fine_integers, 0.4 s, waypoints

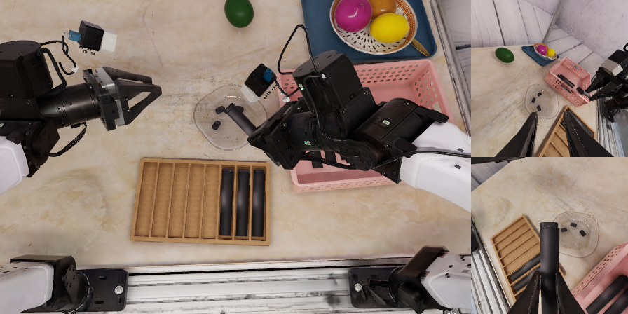R 245 -36 157, 28 60 -75, 78 -59 -18, 20. L 318 152 192, 43 -86 -28, -72 -51 47, 33. Camera -5 16 710, 36 -2 -93, -1 -100 1
24516,-3558,15733,-23426,-10689,-7431,2003,31772,15247,19205,19043,-5853,10340,3253

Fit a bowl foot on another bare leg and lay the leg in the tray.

20141,1139,11392,-29431,-3239,-5483,0,30063,15752,19003,17206,-8302,10662,3276
